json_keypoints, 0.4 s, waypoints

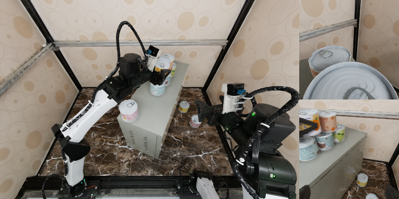R 224 -290 455, 96 17 -22, 17 -98 0, 97. L 415 -126 464, 65 -75 -12, -75 -66 1, 74. Camera -57 -59 799, 64 -1 -77, -2 -100 0
{"right": {"points": [108.6, -310.6, 480.5, 213.8, -232.8, 454.5, 234.1, -347.8, 454.7]}, "left": {"points": [336.7, -36.6, 478.5, 380.0, -157.1, 464.6, 450.4, -95.4, 463.8]}}

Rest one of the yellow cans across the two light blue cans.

{"right": {"points": [109.3, -298.4, 480.1, 210.0, -214.1, 455.4, 237.0, -328.6, 455.0]}, "left": {"points": [344.4, -37.8, 458.7, 392.3, -154.2, 447.8, 452.2, -102.7, 447.4]}}
